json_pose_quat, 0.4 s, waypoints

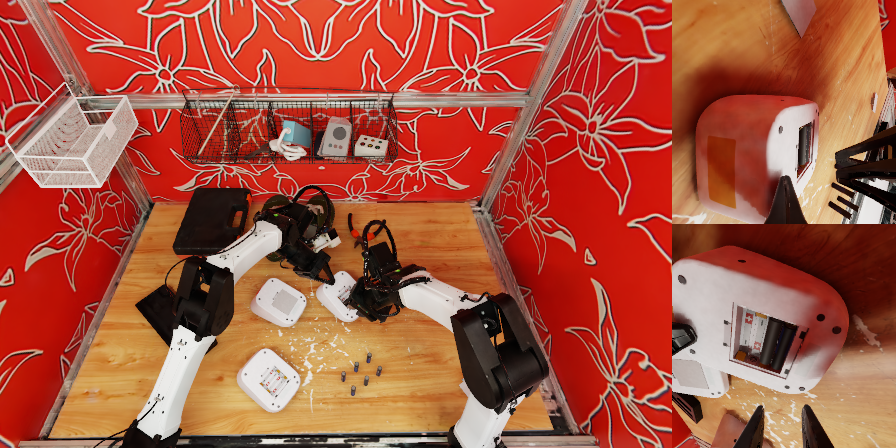R 327 -96 63, 20 43 -88, -40 -78 -48, 25. L 407 -34 66, -21 -67 -71, -50 -55 67, 0. Camera -110 -45 873, 67 0 -75, 0 -100 0
{"right": {"position": [0.327, -0.096, 0.063], "rotation": [0.240, -0.943, 0.225, -0.050], "gripper": 0.025}, "left": {"position": [0.407, -0.034, 0.066], "rotation": [0.383, 0.879, -0.283, 0.002], "gripper": 0.000}}

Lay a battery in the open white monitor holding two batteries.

{"right": {"position": [0.302, -0.107, 0.079], "rotation": [0.299, -0.938, 0.053, -0.166], "gripper": 0.026}, "left": {"position": [0.407, -0.026, 0.045], "rotation": [0.358, 0.892, -0.276, -0.012]}}
